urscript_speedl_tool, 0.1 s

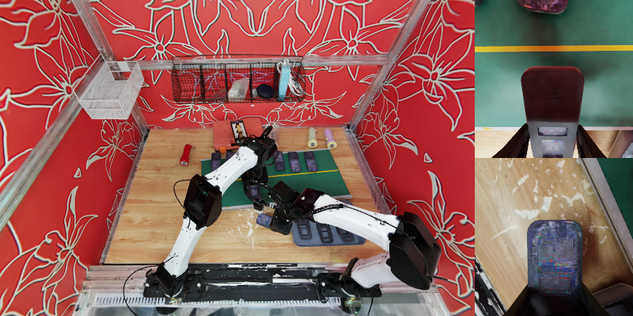R 125 789 292, -27 96 9, 40 3 91, 47. L 52 776 451, 1 100 1, 100 -1 8, 47. Camera 864, -2 79 61, 100 2 0

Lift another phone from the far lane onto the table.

speedl(in_tool([0.063, -0.042, 0.076, 0.19, -0.03, -0.43]), a=5) # right
rq_move(246) # right
speedl(in_tool([0.013, 0.046, 0.032, 0.00, 0.00, 0.00]), a=5) # left
rq_move(248) # left
